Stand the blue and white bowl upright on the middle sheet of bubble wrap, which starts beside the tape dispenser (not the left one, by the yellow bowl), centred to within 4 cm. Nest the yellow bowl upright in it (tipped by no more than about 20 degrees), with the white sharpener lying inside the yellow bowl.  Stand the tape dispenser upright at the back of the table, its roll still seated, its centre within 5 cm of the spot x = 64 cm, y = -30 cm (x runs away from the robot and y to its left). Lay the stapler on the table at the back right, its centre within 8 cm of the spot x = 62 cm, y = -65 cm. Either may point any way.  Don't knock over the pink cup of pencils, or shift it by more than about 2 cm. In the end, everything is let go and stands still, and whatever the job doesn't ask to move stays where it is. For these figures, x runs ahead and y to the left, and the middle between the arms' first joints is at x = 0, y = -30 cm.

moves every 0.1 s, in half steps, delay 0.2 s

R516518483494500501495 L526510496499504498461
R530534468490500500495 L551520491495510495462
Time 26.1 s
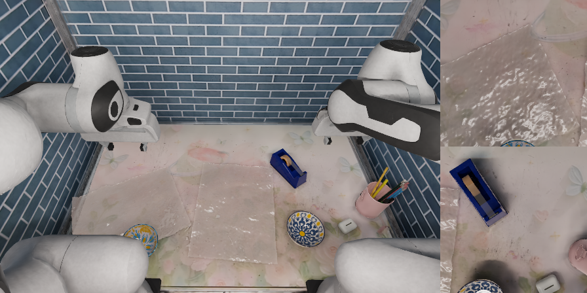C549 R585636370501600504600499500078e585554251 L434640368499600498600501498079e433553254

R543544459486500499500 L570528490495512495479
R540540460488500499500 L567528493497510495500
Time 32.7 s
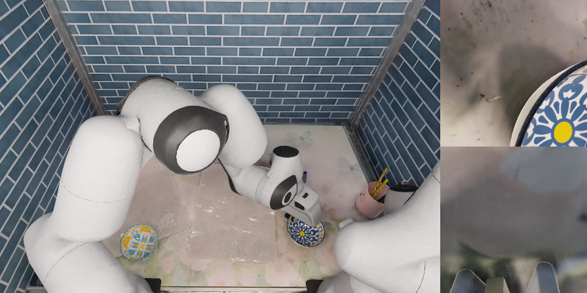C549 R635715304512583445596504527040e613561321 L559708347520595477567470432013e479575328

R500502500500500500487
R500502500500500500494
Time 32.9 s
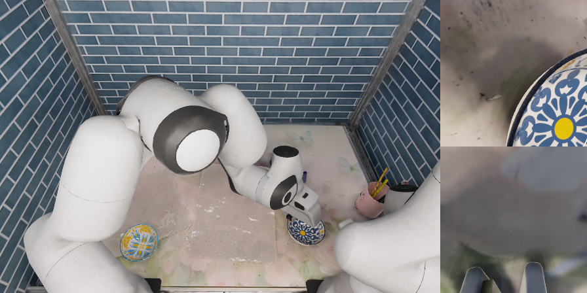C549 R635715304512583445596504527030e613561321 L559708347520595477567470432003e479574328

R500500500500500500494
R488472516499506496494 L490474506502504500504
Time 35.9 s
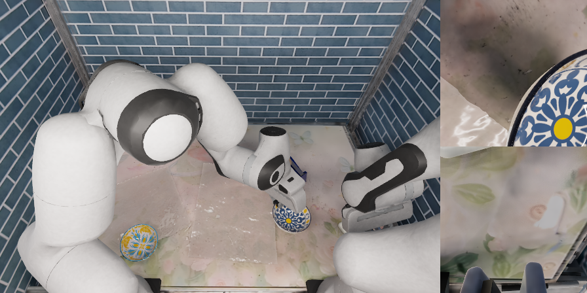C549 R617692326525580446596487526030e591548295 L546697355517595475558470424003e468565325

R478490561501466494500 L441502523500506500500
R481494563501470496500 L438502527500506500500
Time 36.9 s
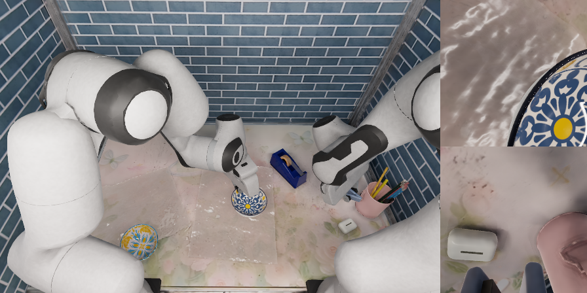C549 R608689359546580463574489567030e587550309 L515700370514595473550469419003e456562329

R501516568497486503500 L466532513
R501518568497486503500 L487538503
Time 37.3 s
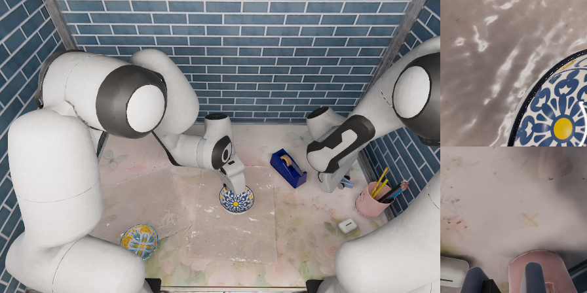C549 R607691371547581465567492574030e586554318 L506703374513595473548470418003e454563332

R499518567497484503500
R499518567497484503500 L500500500500502500531
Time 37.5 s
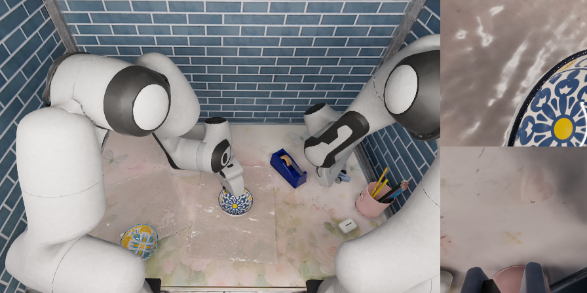C549 R607693380548582467562495578030e586557324 L506707374513595473548470417003e454565334

R497518567495484503500 L498500500500502500531
R497520567495484503500 L498500500500500500521
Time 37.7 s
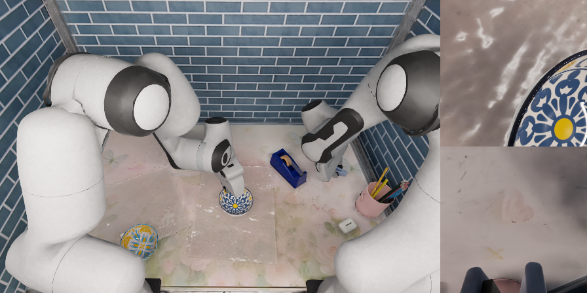C549 R607695387548582469557496582030e586559328 L506707374513595473548470417007e454566335

R496520569497484503500
R497518567498482501500 L482476500498504501505
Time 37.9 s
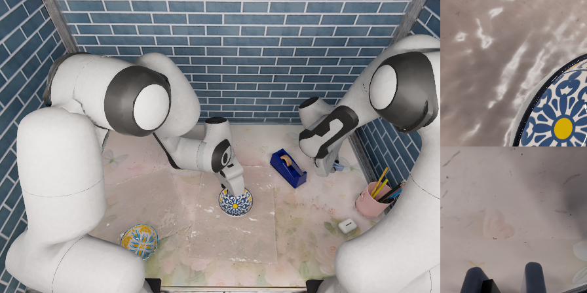C549 R606696394549582471552499585030e586562332 L506707374513595473547470417033e454566335

R495518567498480500500 L465452500497508505505
R491520566498480500500 L446446496496512509505
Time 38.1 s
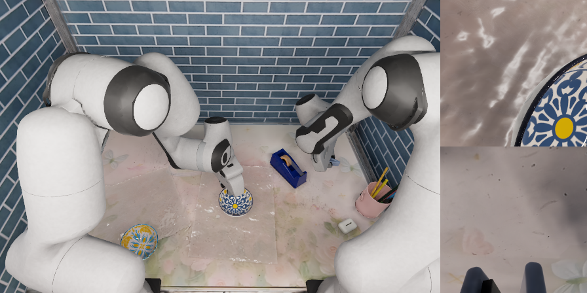C549 R606698399549582473549500587030e586564335 L506707375513595473548470417034e454566335

R490522568498478501500 L442460486495514513500
R493520566498480501500 L442484476493514511500
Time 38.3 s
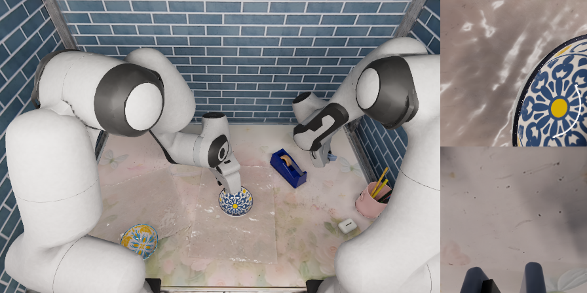C549 R605699407552582477540501592030e586568340 L501701375510595471545470416037e452562331

R493520566498480500500 L441486480494512509500
R489522565498482500500 L437484479494512509500
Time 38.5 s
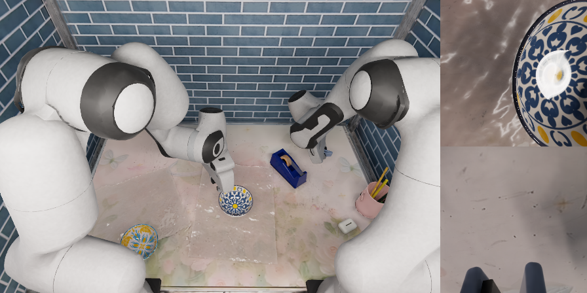C549 R604701414553583480533502595030e585571343 L495698373504595468542470414037e450559327

R488524567500486500500 L438486477495512511500
R491524566498486500500 L442490476495514511500
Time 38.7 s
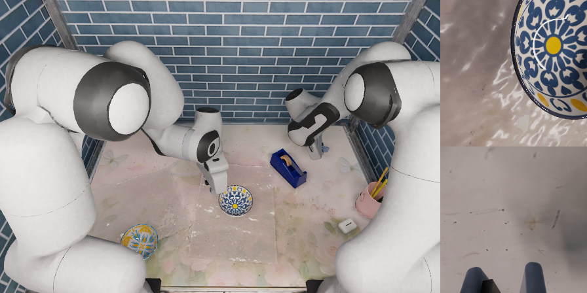C549 R602703421554583483526503597030e585575347 L489697371499594466539469413037e449558325

R491526566498484500500 L440490474495514511500
R491536549498484501500 L438490475493514511500
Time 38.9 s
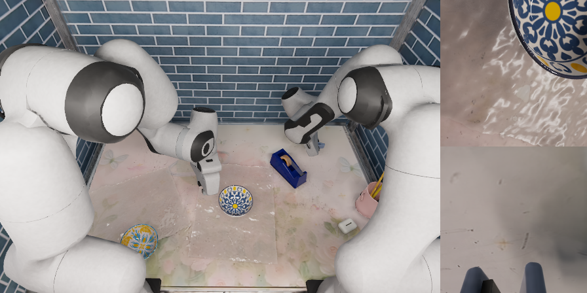C549 R601705427554583486520503598030e584579350 L483696368493593464536469412037e447556322

R494546536500484502500 L438490475493514511500
R503544515500492500500 L440490476494514509500
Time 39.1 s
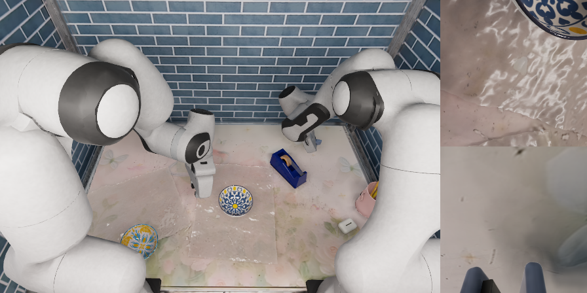C549 R600708434555583489514504599030e584584353 L477695366488592463533468411037e446555320

R505536505 L440490476496512507500
R503516503 L438490473496512507500
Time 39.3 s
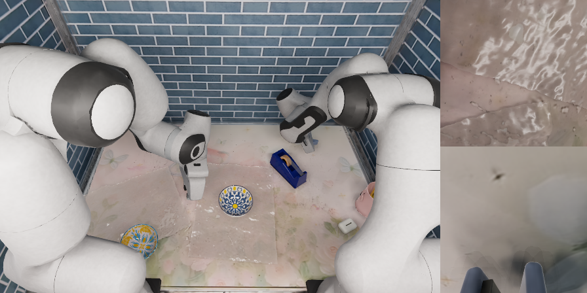C549 R599711436555583490510505599030e584587355 L472695364483591461530467410037e445554319

R499504504 L438492473496512507500
R501502502502500500525 L443494472496512509500
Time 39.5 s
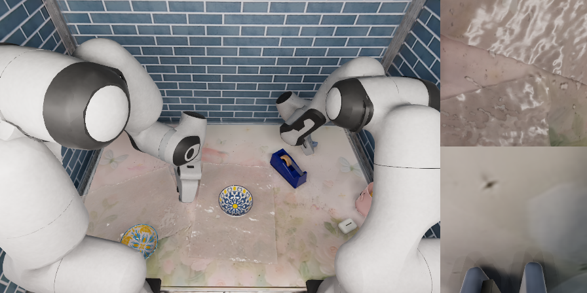C549 R599715436555583491510505599030e584589356 L464694360478589461526466410037e444553316

R502504500500500500525 L442494474496512507500
R502504499500500500518 L441494472497510505500
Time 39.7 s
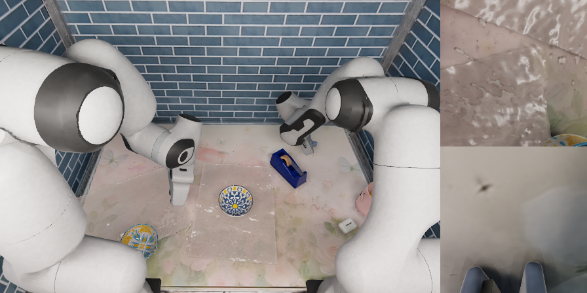C549 R599715437555583491510505599033e584590357 L458693358473588460523466409037e442552314

R502504499 L441494472497508503500
R494478501500500500523 L443494472497508503500
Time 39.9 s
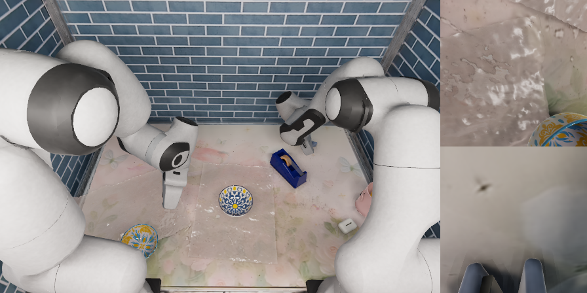C549 R599715437555583491510504599056e584590357 L452693355469586460520465409037e441551311

R489456504500500500526 L452494478497508503500
R485448503500500500514 L465496484499506504500
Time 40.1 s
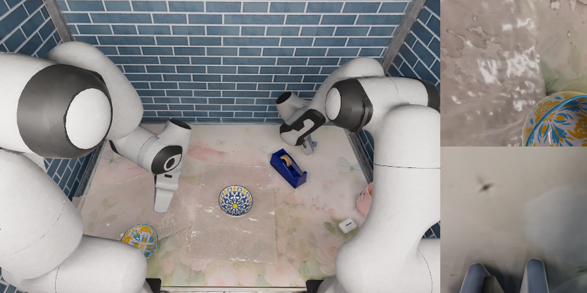C549 R599715437555583491510505599052e584590357 L447692353467585460519464409037e440550309

R497460497 L474496488497506503500
R507478496 L482498490497506503500
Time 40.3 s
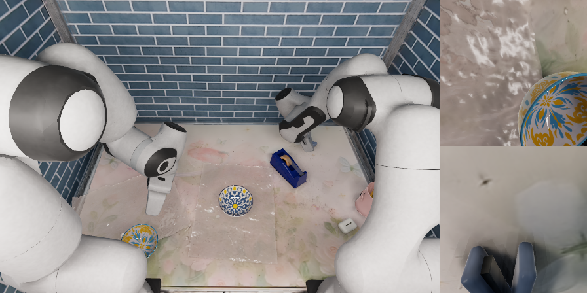C549 R598711438556583491509504599080e583587355 L442692350465584460517463408037e439549307

R511478496 L485498492497506503500
R508478500500500500500 L487498495499506504500
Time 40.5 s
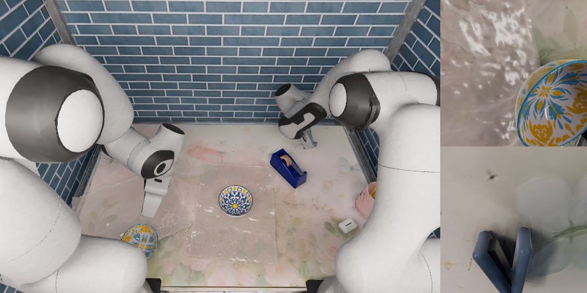C549 R598706438556583491509504599077e583584353 L439692349462583460515463408037e438549306

R504482499 L489496495
R503488497 L489496495500502502500
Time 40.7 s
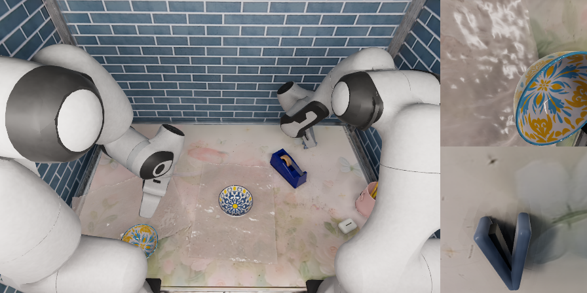C549 R599703438556583492509504599077e584583353 L438692348460582460513462408037e438549306

R505488497 L489498493
R505486497 L491498494498504501500
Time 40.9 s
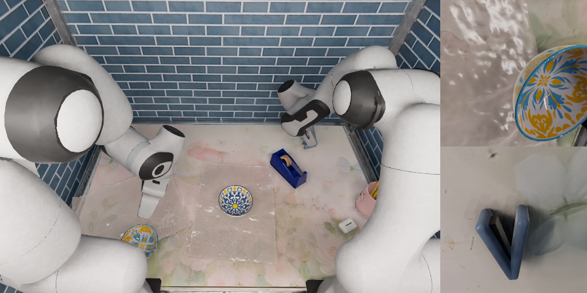C549 R600702438556582492509504599077e584582352 L437691348459582460513462408037e438549306

R505486497500500500500 L491498496
R502492499 L495498497
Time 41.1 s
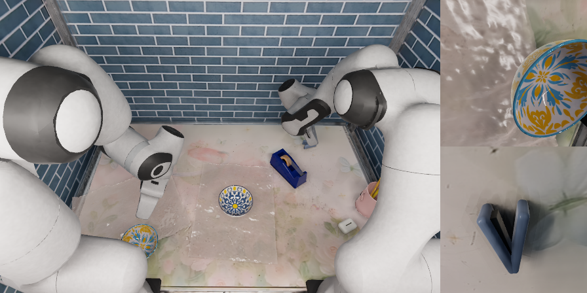C549 R600701438556582492509504599077e584581351 L436691347458582460513462408037e438549306

hold
hold
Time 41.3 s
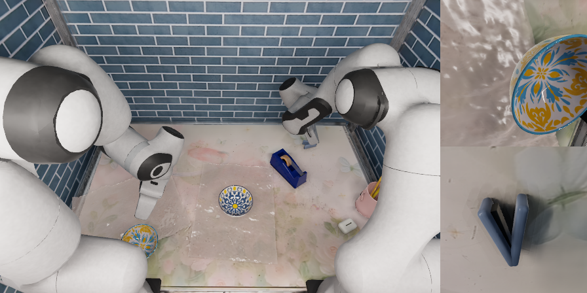C549 R600699438556582492509503600077e584580351 L435691347457581460512461409037e438549306

hold
hold
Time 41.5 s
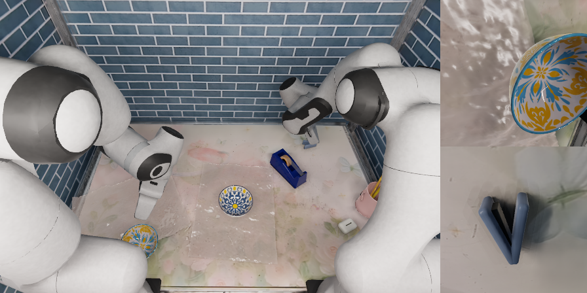C549 R601699438556582492509503600077e584580351 L435691347457581460512461409037e438549306

hold
hold
hold
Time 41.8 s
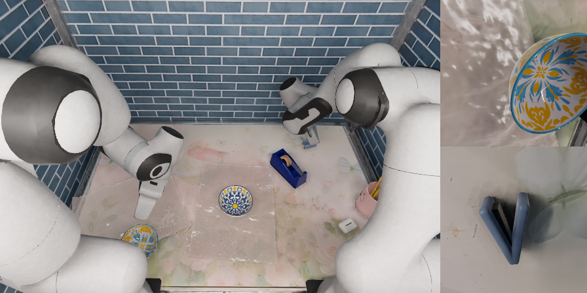C549 R601699437556582492509503600077e584580351 L435691347457581460511461409037e438549305

hold
L502520492505498487500
L504538482510496474500
L502546476512494466500
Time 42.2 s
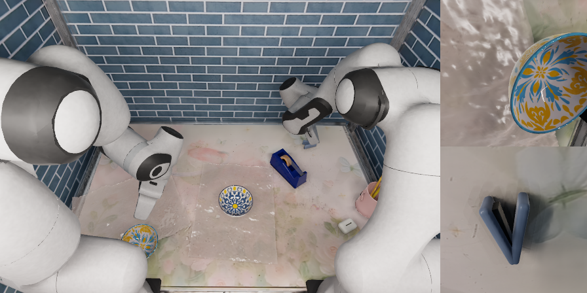C549 R601699437556582492509503600077e584580351 L435692347458582461511462408037e438549305

L498540481512494466500
L499542487509496479500
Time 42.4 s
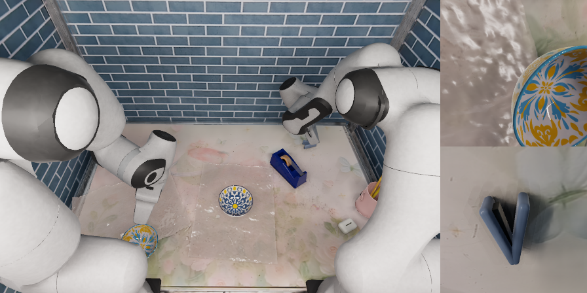C549 R601699437556582492509504600077e584580351 L436695346465586463509464407037e437549305

L494550482502498492500
L495546486
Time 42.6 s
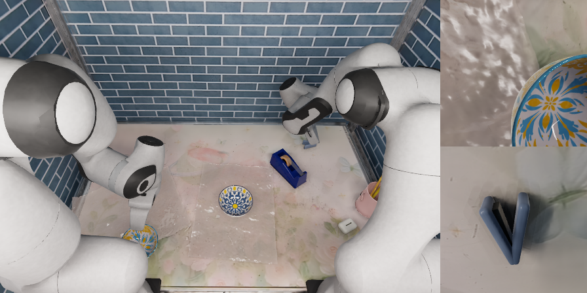C549 R601699437556582492509504600077e584580351 L435700343479592467507468405037e435549307

L493534494
L492514498501500502494
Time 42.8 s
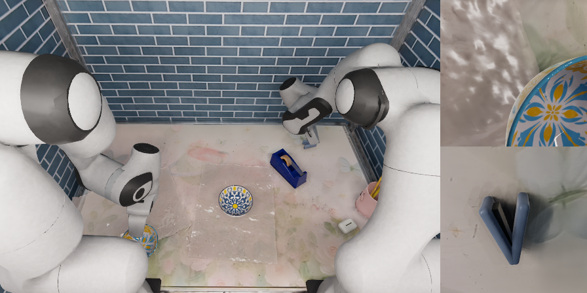C549 R601699437556582492509504599077e584580351 L435705341481592467506468406037e435551313

L498504500500500502494
L501500502500500500487
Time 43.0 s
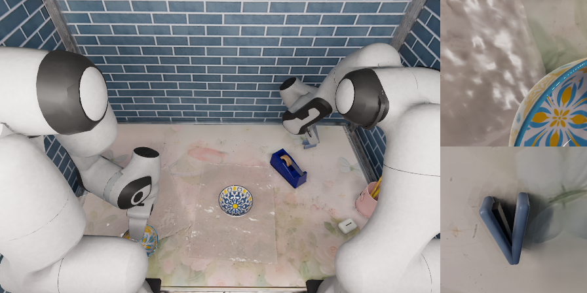C549 R601699437556582492509504599077e584580351 L434707340480592467506468405036e434552317

L501500502500500500487
L500500500500500500487
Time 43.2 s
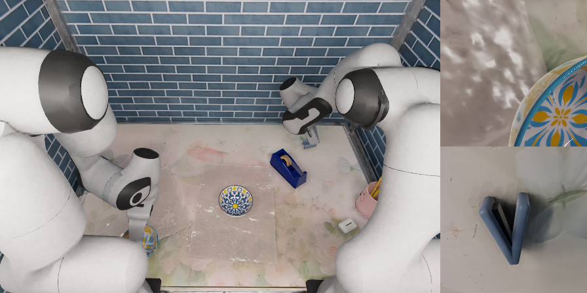C549 R601699437556582492509504599077e584580351 L434708340480592468506468405026e434553318

L500500500500500500494
L500500500500500500495
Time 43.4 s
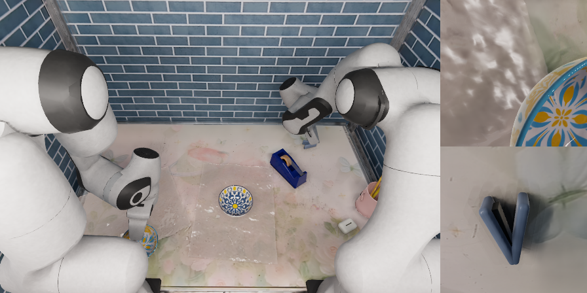C549 R601699437556582492509504599077e584580351 L434708340480593468506468405010e434553318

L500500500500500500495
hold
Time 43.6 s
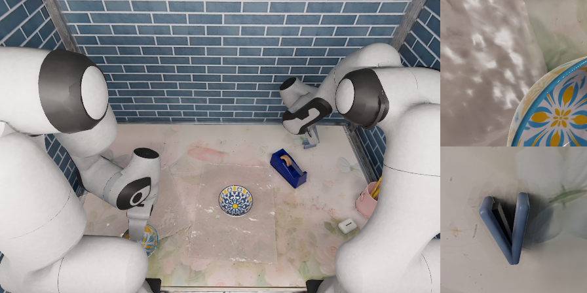C549 R601699437556582492509504599077e584580351 L434708340480593468506468405005e434553318

hold
hold
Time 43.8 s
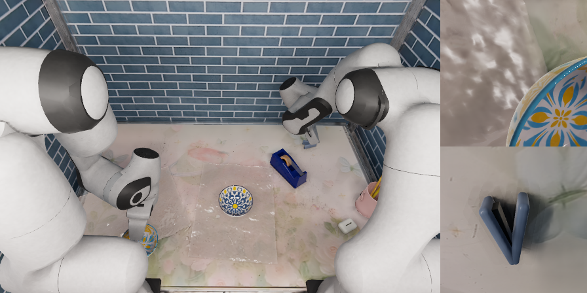C549 R601699437556582492509504599077e584580351 L434708340480593468506468405003e434552317

L514470509500496500504
L529438517500494500500
L549420528500492500500
L561428529498490500500
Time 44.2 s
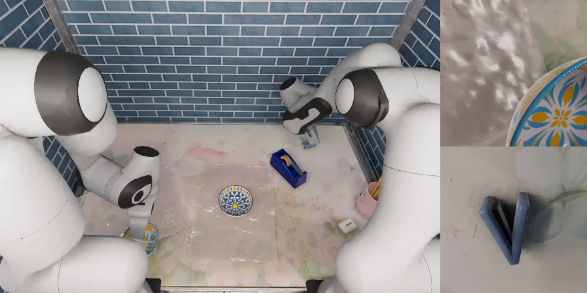C549 R601699437556582492509504599077e584580351 L436704342481593468508469405003e435551313

L541466520
L513492507
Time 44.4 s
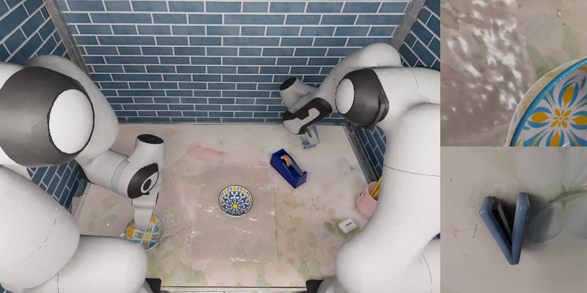C549 R601699437556582492509504599077e584580351 L439697344481593468510469405003e436548303

L493506496
L497504497
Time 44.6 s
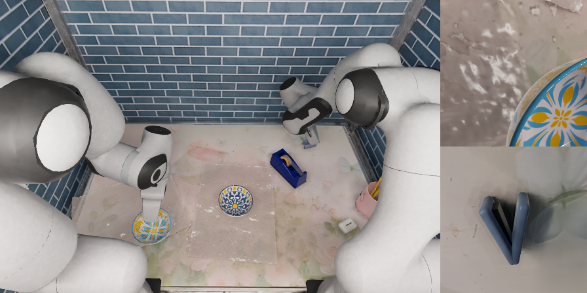C549 R601699437556582492509504599077e584580351 L445692347482592466513468406003e437547299

hold
hold
